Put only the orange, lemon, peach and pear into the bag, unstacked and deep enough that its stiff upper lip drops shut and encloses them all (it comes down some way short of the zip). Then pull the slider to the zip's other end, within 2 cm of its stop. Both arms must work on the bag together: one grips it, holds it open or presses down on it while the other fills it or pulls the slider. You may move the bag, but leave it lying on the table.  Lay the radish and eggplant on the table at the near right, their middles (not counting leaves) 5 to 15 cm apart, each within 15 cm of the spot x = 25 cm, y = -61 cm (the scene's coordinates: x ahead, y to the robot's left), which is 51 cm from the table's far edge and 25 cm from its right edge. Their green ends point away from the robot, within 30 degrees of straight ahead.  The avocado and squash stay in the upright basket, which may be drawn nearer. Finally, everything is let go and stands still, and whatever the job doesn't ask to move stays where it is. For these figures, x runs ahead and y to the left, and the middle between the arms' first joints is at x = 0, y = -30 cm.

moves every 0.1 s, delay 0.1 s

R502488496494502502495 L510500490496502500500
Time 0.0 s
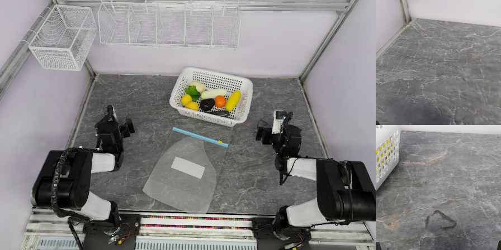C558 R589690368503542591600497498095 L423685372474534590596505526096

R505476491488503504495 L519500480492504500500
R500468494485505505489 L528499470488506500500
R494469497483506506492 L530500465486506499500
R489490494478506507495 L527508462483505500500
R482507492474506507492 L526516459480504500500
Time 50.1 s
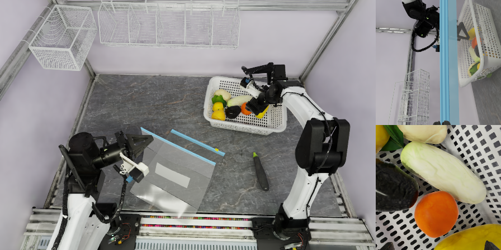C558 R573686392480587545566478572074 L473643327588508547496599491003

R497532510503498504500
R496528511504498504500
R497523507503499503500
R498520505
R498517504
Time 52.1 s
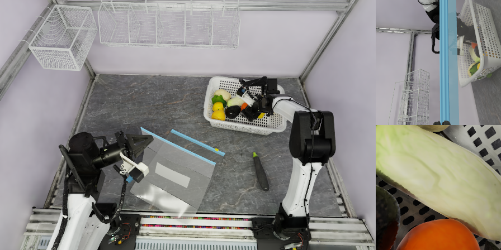C558 R572704399475584548566479572074 L473643327588508547496599491003

R500502498
R501502498
R501502498
R501502498
R501502498
R500502498
R501502498
R500502498
R501502498
R500502498499500500495
R501502498499500500495
R501502498499500500490
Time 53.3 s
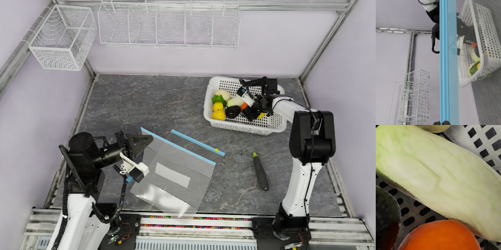C558 R572704399474584548566479572073 L473643327588508547496599491003

R501501499499500499490
R501501499499500499490
R502500500500500498490
R503500501500500498490
R502500501500500499490
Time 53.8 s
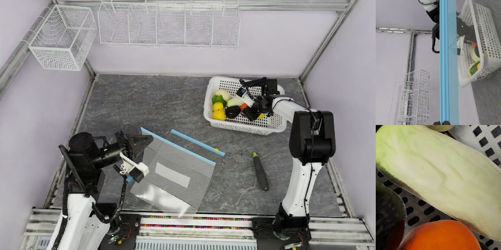C558 R571705398473584547566480572059 L473643327588508547496599491003

R502500501500500499490
R501500501500500499495
R501500501500500499495
R502487497500500499495
R502475493500500499505
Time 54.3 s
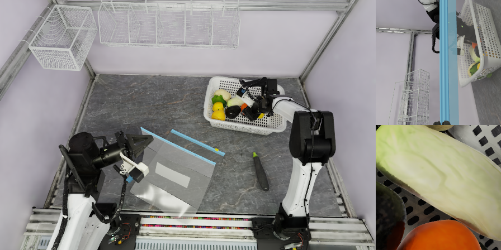C558 R572705398474584547566480572058 L473643327588508547496599491003

R502454491500495500500
R501434491501489501500
R499413497504483503500
R497422502507485505500
R493420498507482506500
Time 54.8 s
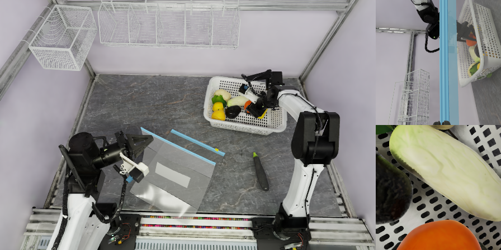C558 R574697396474588540562483577058 L473643327588508547496599491003

R485426489504478507500
R479420487503474507500
R468435481503473508500
R460461471499474508500
R459484466495477507500
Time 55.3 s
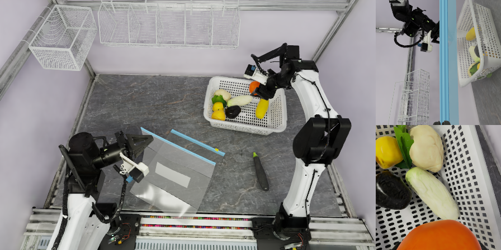C558 R572667397463584540541476588058 L473643327588508547496599491003

R453487468497478507500
R450484472501480507500
R449483472502481508500
R461482479503486508500
R462477478504486508500
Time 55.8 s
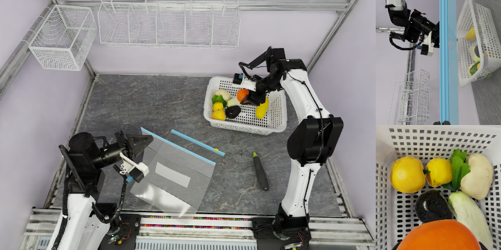C558 R557669387454585523519484597058 L473643327588508547496599491003

R461473477505486508500
R455473472505484508500
R462472476505487508500
R461471475505486509500
R462471475504486509500
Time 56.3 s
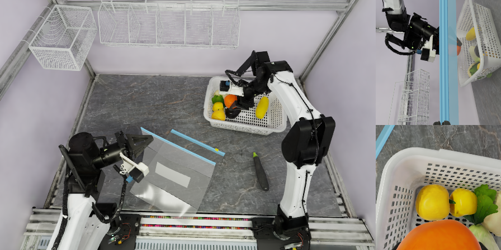C558 R544669381450585515504485599058 L473643327588508547496599491003

R457472472504484509500
R464473476503487509500
R462472475504487509500
R461472475504487510500
R456472473504485510500
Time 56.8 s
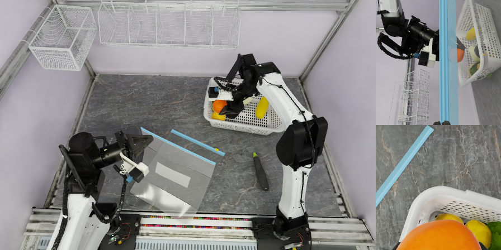C558 R532669374447584507489485598058 L473643327588508547496599491003

R464472477503487510500
R463476477503486510500
R462481477503486510500
R457487474502484509500
R464488479501487509500
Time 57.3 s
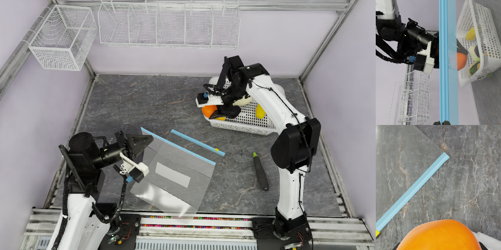C558 R521667368444583501476483596058 L473643327588508547496599491003

R463495480500486509500
R464500481500486509500
R460504478500484509500
R466499482501487509500
R464500481501487509500
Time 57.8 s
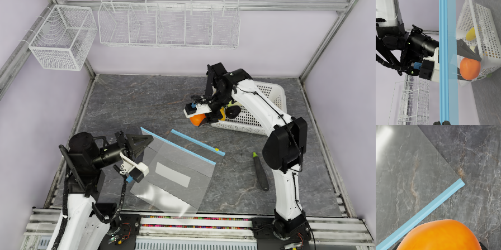C558 R508672360444582490459483590058 L473643327588508547496599491003

R464503483501487510500
R461510481500485510500
R467506484500487509500
R466506483500487509500
R465503483500487510500
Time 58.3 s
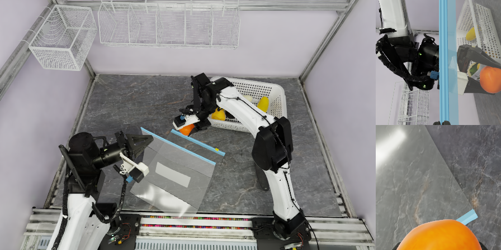C558 R498681354446582481446484582058 L473643327588508547496599491003

R462502483501486511500
R459507479500487510500
R458509477499488510500
R465503482499492510500
R465504483499493510500
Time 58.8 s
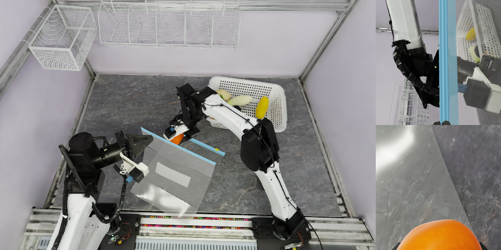C558 R487690348448581473435483574058 L473643327588508547496599491003

R465505484500493510500
R470504486499494509500
R474508484498495508500
R479506486498497508500
R483504488498498508500
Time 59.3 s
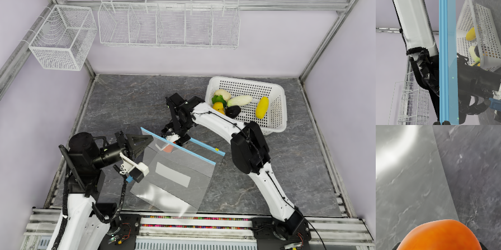C558 R479698344449581471430481569058 L473643327588508547496599491003

R487505489497499508500
R487502491497500508500
R488500492497500507500
R487494493498500508500
R488493493498499508500
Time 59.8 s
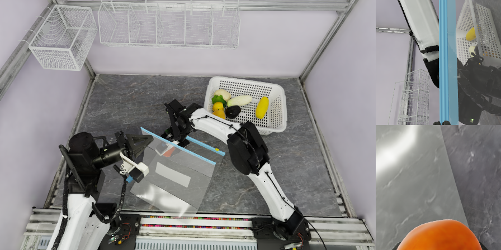C558 R478704343448580471430480568058 L473643327588508547496599491003

R490495492497499507500
R490494493497499507500
R490496493497499506500
R491497493497499506500
R492497493497500505500
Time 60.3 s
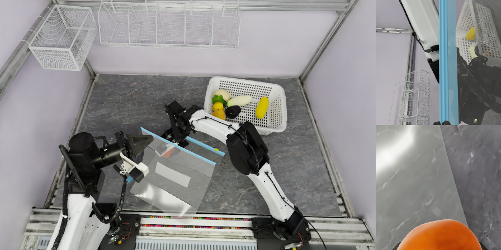C558 R477706342447579471430478568058 L473643327588508547495599491003

R492497493497500505500
R493496493497500504500
R494497494497499503500
R494496494498499503500
R494497494498499503500
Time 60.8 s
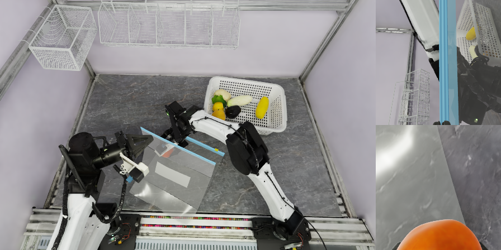C558 R476706342445578470431477568058 L473643327588508547495599491003

R495497494498499503500
R497497495
R498497497
R499498498
R500498499
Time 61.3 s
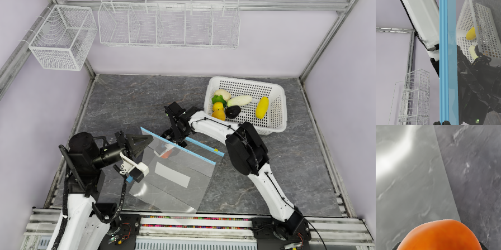C558 R475706341443576469431476568058 L473643327588508547495599491003

R501498500
R502498501
R502498501
R501498501
R501498501
R501498501
R501498501
R501498502
R500498501500501500516
R500498501500501500516
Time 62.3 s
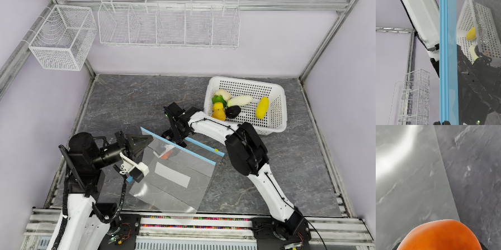C558 R474705340443576468430476568060 L473643327588508547496599491003

R500498501500500500511
R502500502
hold
hold
R507488503
R513475506
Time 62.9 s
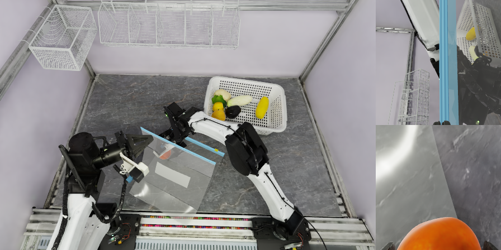C558 R474705340443576468431477568072 L473643327588508547496599491002

R523459515504503498500
R529442525508506497500
R535432535511508497500
R540432539512509496500
R546441539511509493500
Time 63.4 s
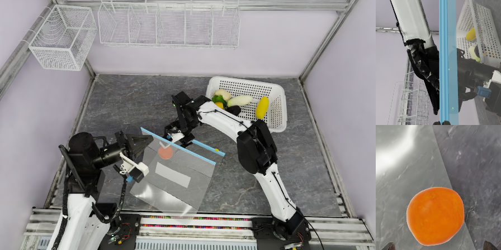C558 R484692346445579473434479572072 L473643327588508547496599490003

R550451537510510491500
R552457536509510489500
R554458535509510489500
R550465532510508491500
R547478528508507492500
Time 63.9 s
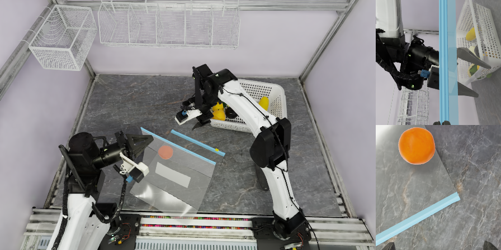C558 R503672362450586492444475579072 L473643327588508547496599490003

R543490524507506491500
R529490518507504494500
R527491522508503495495
R530494525508504495495
R535494530509505495500
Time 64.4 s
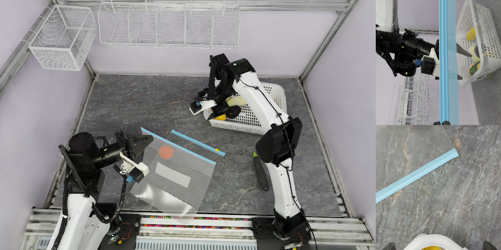C558 R518669370457590500449476582070 L473643327588508547496599490003

R529499526507504495500
R530501527507504495500
R530503528508504495500
R533508531508505494500
R526509526507504495500
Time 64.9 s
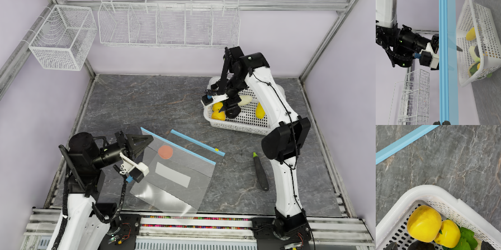C558 R530666378462592509453473584068 L473643327588508547496599491003

R529509530507505495500
R530509532508505495500
R534508536509505494500
R527507532508504495500
R528508534509504495500
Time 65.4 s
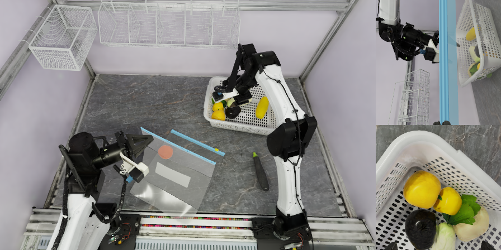C558 R543668385468594516459471586068 L473643327588508547496599491003

R529508534510504495500
R533508538512505494500
R526508533510504495500
R527517532507505494495
R525524531505506493495
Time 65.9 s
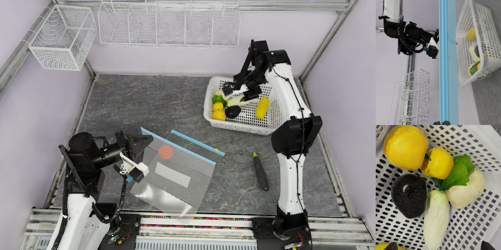C558 R555668394475593526463466587068 L473643327588508547496599491003

R525528531504506492500
R523524530504505492500
R519518526505505494500
R515515522505504495500
R511514516504503496500
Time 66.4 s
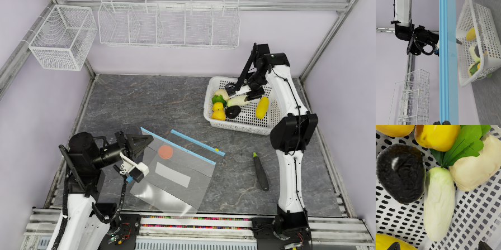C558 R563677400483595527466469589064 L473643327588508547496599491003

R509515515504503496500
R508515514504503496500
R508513514504503497500
R508509515505503497500
R508506515505503498500
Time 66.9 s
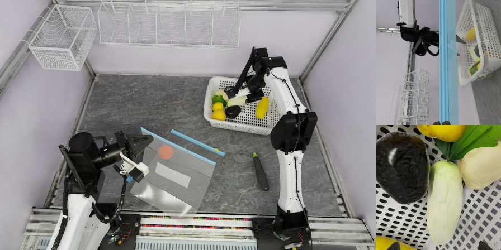C558 R565682401486596526467471590064 L473643327588508547496599491003

R508506513505503498500
R506505512504503498500
R505503510504503498500
R504498511505502499500
R504498511505502499500
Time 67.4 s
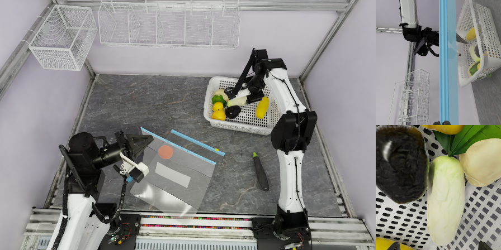C558 R566684402488596527467471590064 L473643327588508547496599491003

R503499510504502499500
R503499508503502499500
R503499505
R502499504
R501500502
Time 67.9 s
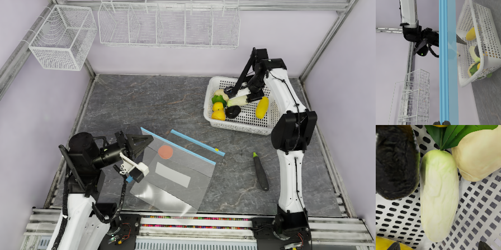C558 R567684404489595530469468589064 L473643327588508547496599491003

hold
hold
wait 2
R499515504499499500500
R498529509497499500500
R498529508497499500500
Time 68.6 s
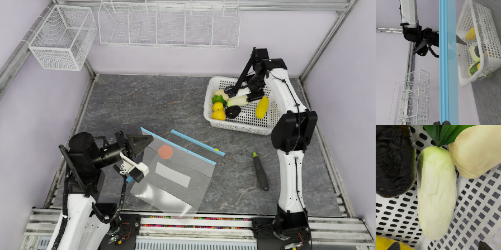C558 R567684405490595531469467589064 L473643327588508547496599491003

R498536509496499499500
R498532507497499500500
R498526509
R498519507
R498517506
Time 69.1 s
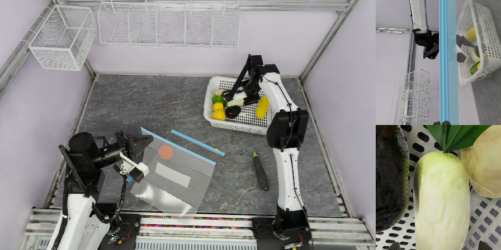C558 R567696408490596527469471590064 L473643327588508547496599491003

R498518505
R497521503
R498522502
R498521500497499500500
R497520500497499500500
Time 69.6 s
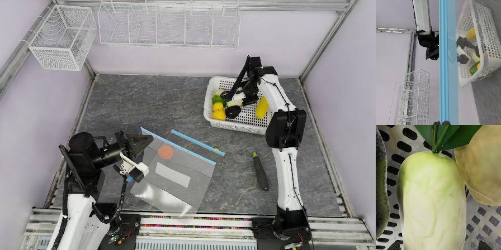C558 R566700411490595529469469590064 L473643327588508547496599491003

R497518501
R497514502
R497509502
R497505502
R497504502
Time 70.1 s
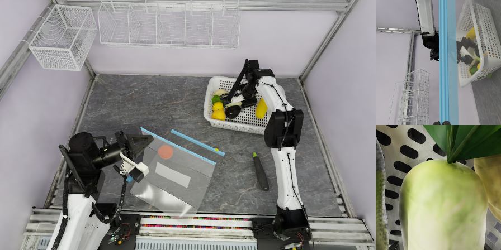C558 R566704410490596527469471591064 L473643327588508547496599491003

R497504502
R497505501
R498505501
R498504501
R499504501
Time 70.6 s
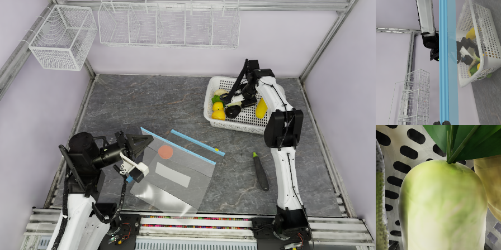C558 R566704411490596527469471591064 L473643327588508547496599491003

R499504500
R499504499
R499504499
R499504499
R499504499
R499504499
R499504499
R499504499
R500504499
R500504499499500500495
R500504499499500500495
R499503498499500500490
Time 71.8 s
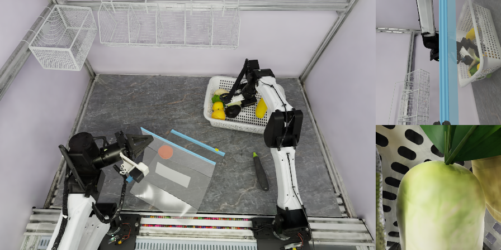C558 R566704411490596528469470590062 L473643327588508547496599491003

R500503498499500500490
R501503497499500500490
R502502497498500499490
R501502497499500499490
R500502497498500499490
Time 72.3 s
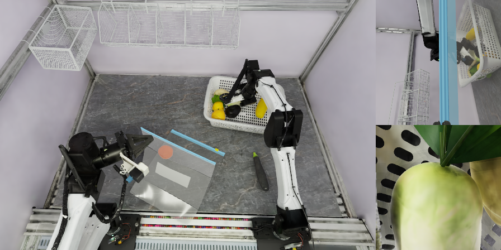C558 R566705412489595529469470590050 L473643327588508547496599491003

R501502497498500499490
R501501497499500499495
R502501497499500499495
R503489494499500499495
R504476490499500499505
